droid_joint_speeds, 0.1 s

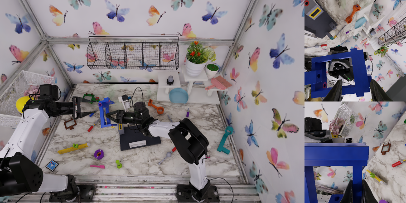R joints 44 112 67 42 -38 56, 314 141 231, 14 99 -4, 51 -10 -85, 12. L joints 9 80 74 -53 63 -82, 319 208 298, 37 -84 -40, 78 5 62, 47. Camera -125 -75 881, 63 -1 -77, 0 -100 1

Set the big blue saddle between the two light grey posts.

[-0.06, -0.03, 0.29, -1.52, 0.61, -0.44, 1.00, -0.08, -0.22, 0.14, -0.21, -0.66, 0.86, 0.51]
